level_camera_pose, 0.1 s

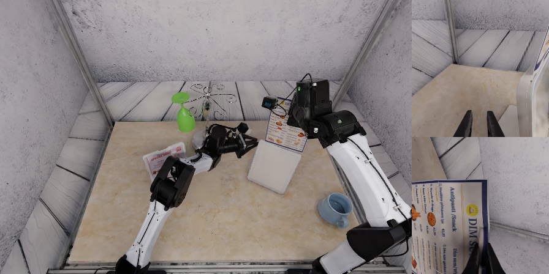R 294 480 561, 17 44 88, 16 -89 42, 8. L 211 743 620, 97 6 23, 23 -2 -97, 16. Camera 903, 0 75 66, 100 0 0
R574620390517544588516411542008 L553686405597506523523498403016

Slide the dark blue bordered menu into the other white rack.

R573618390517541589517409539000 L553686405597506523523498403015
